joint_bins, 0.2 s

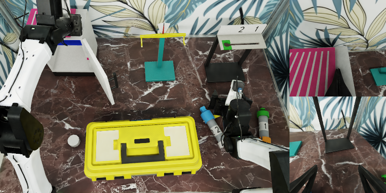R joints 4 86 22 42 15 4, 384 -322 90, 91 -19 -38, -20 -98 3, 95. L joints -6 120 119 -34 -2 -3, 596 245 257, 81 -6 -58, -6 -100 2, 0. Camera -3 -2 843, 45 0 -89, -1 -100 0

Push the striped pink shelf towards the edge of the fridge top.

128 128 128 128 128 128 255 128 129 128 127 128 127 0
